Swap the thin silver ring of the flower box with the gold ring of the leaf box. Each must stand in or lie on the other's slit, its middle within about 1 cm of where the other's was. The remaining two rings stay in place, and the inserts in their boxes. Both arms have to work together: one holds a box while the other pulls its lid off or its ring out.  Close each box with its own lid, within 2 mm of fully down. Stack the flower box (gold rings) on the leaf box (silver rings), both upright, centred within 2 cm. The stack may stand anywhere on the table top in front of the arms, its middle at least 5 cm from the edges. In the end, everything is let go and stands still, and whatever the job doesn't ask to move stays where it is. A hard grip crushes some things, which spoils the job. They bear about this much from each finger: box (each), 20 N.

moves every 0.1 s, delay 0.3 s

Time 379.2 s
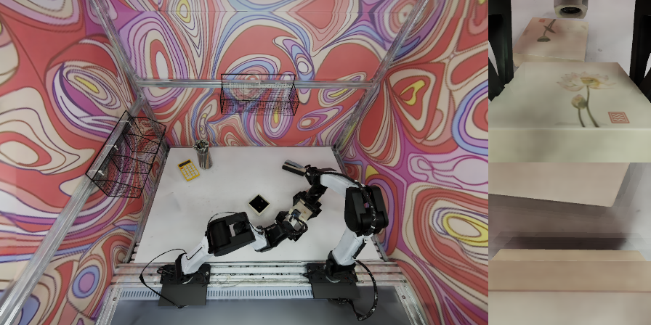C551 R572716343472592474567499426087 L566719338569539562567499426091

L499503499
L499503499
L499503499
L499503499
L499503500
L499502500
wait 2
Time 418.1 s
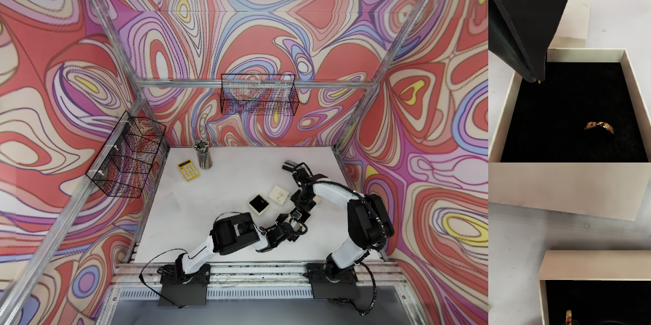C551 R571717349499600501567502426002 L566726338567542561567500426082

R501506498
hold
hold
hold
hold
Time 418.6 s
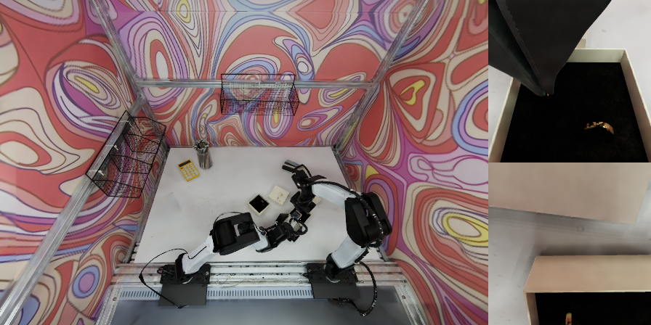C551 R571720348500600499567499426002 L566726338567542561567500426082

R500503499
R500506499
R500508499
R500507500
R500504501
R500503501
R500503501
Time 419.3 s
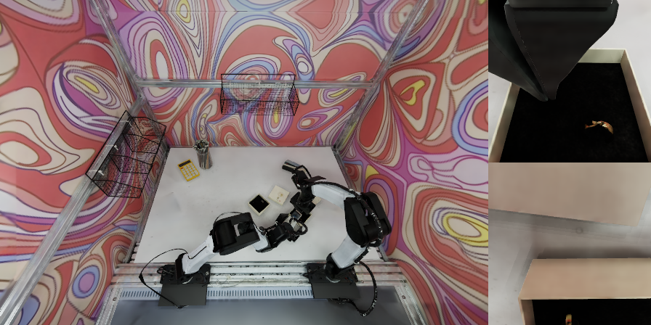C551 R571721348500600498567499426002 L566726338567542561567500426082

R500503501
R500503501
R500503501
R501503500
R501502500
R501502500500500500516
R500502499500500500516
R500500500500500500510
R500497499
R500492499
R500486499
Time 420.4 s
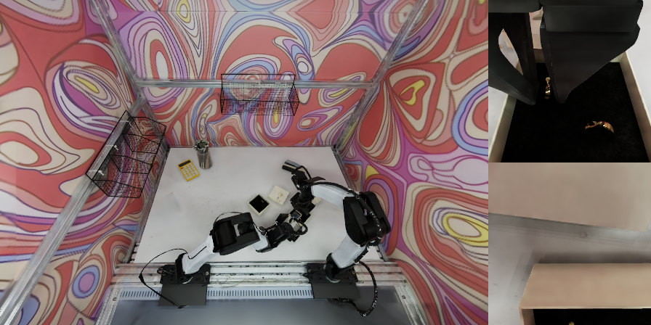C551 R571722348499600499567500426017 L566726338567542561567500426082

R501476500
R501466500
R509462512503502502519
R518462521506504504519
R527470528508506506538
R528478530509506507528
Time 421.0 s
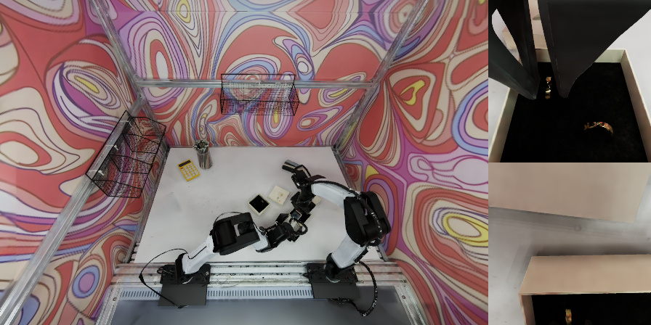C551 R571719348500600497567498426021 L566726338567542561567500426082

R523483529510504508515
R512485524509501507500
R507486525509500507529
R505487524509500507529
R506488524508500507515
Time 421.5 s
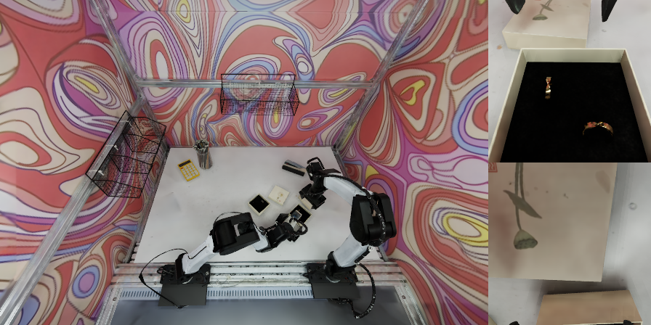C551 R583714356497600503558505418063 L566726338567542561567500426082

R506490522507500506500
R504490520506500505500
R501490518506499505500
R501489517506500505500
R502489517506500504500
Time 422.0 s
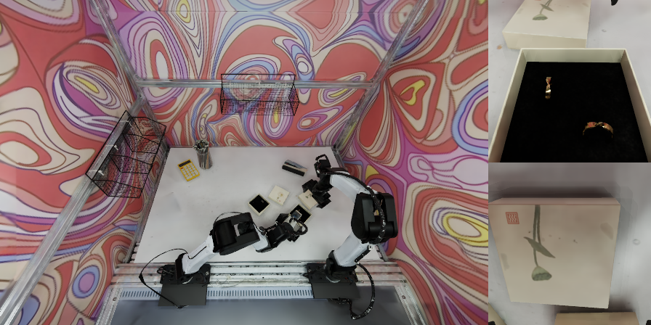C551 R588713362493599509555511417091 L566726338567542561567500426082

R502489516506500504500
R501489516506499504500
R499489513505499504500
R497489512505499503500
R496489511505498503500
